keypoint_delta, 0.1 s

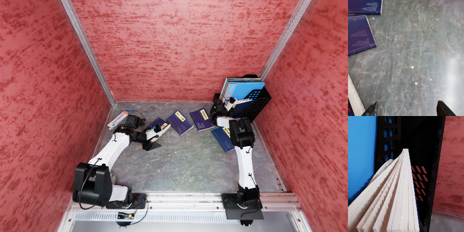R 450 731 667, 96 1 26, 26 -2 -96, 14. L -85 718 396, 74 65 18, 25 -2 -97, 58. Camera 883, 1 78 63, 100 -1 0

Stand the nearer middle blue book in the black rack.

R499500509504498484496500510 L500500500501500496499500504
